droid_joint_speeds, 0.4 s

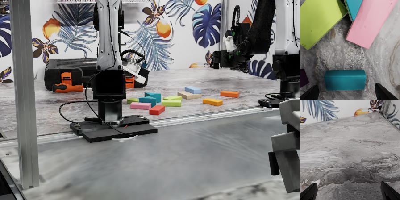R joints -1 96 23 49 6 9, 396 -333 67, 90 -13 -42, -18 -98 -10, 91. L joints -25 89 49 -51 0 82, 219 209 35, -1 1 -100, -96 26 2, 80. Camera -1104 759 360, 87 -45 -23, -46 -89 0

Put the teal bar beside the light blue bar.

[0.00, 0.00, 0.00, 0.00, 0.00, 0.00, 0.00, 0.00, 0.00, 0.00, 0.00, 0.00, 0.00, 0.11]
